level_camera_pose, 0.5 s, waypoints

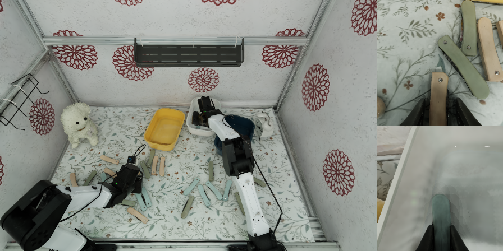R 48 858 757, -23 77 60, 97 25 5, 23. L -240 879 424, 5 77 63, 100 1 -10, 37. Camera 893, 0 77 64, 100 0 0
R512715439477577560597525505023 L440720356505577563600501490037

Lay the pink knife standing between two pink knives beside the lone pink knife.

R512718441479576562597524504000 L440720356505577563600501490038
